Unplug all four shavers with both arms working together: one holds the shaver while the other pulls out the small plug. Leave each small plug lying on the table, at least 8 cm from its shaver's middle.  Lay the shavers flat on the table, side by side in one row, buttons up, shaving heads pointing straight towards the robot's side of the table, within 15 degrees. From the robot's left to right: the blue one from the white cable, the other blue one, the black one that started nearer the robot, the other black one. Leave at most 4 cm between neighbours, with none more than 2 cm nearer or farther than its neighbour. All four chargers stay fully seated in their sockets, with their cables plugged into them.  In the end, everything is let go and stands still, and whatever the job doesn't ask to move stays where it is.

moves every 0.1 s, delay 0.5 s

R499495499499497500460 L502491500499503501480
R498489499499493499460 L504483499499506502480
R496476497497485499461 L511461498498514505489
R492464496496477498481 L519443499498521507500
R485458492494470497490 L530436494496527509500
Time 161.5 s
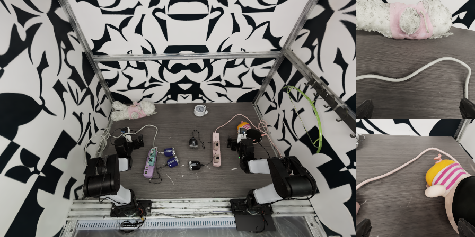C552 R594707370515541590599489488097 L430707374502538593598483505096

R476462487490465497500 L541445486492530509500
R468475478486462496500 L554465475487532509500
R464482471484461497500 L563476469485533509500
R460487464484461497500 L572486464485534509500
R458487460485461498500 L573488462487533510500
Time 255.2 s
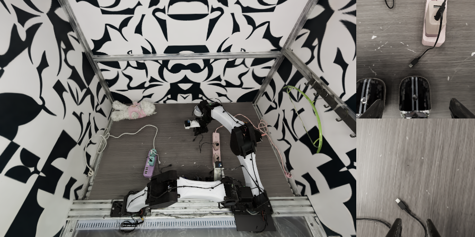C552 R528710382458591494483499599028 L548703307503578562600497498073

R512467493499508510500 L466489544503532498500
R514470491499508511500 L468491544503533498500
R517472491499508511500 L470493544504534497500
R519472492500509512500 L472494543504535497500
R519476494502508511500 L476496538505535497500
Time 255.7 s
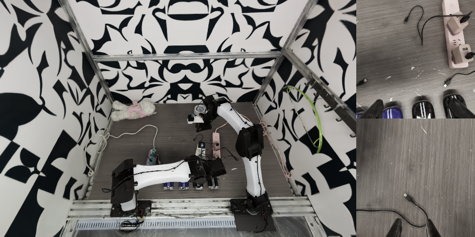C552 R530696380451587497490498600028 L524686324512578562598500481073

R519480493502508511500 L481496535505535496500
R514484495502506509500 L491497525505531496500
R509487497502504508500 L497497519505528496500
R503490500503502506500 L506497511505522496500
R500493499502501504500 L510497508504518496500
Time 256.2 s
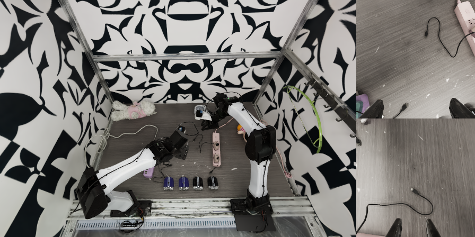C552 R538688377441581500502501600028 L500684344527578556590500457073

R499494499502500503500 L512498506504512496500
R499494499502500502500 L512498507504508496500
R499494499503500502500 L512496506504506496500
R500494500503500502500 L511497507503505496500
R500494500 L510497507503504496500
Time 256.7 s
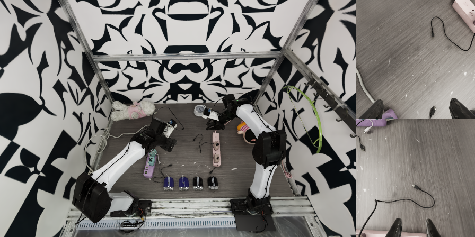C552 R544684375435576504508502600028 L490684352540578549577500436073

R500495501 L510497507503504496500
L508497507503503496500
L506497505502502497500
L503498503
hold
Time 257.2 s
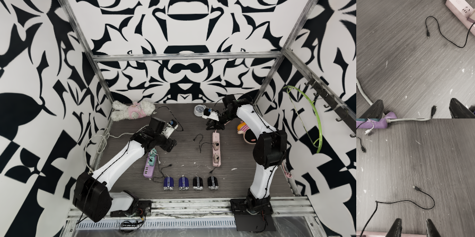C552 R543683375434575505508501600028 L491684352544577546573500431073

hold
hold
hold
hold
hold
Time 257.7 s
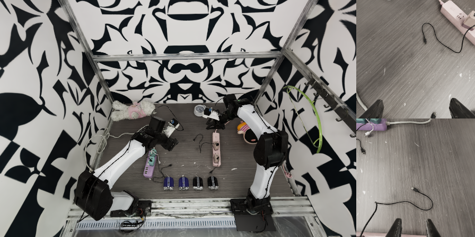C552 R543682375433574506508500600028 L493683354548574547570499429073

hold
hold
hold
hold
hold
